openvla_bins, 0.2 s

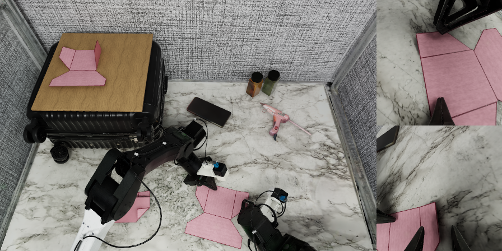R 191 248 827, -5 -28 96, 80 56 21, 34. L 82 201 873, 64 71 29, -49 67 -56, 0. Camera 862, -1 -53 -85

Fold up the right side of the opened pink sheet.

128 128 128 128 128 128 93 128 128 128 128 128 128 0
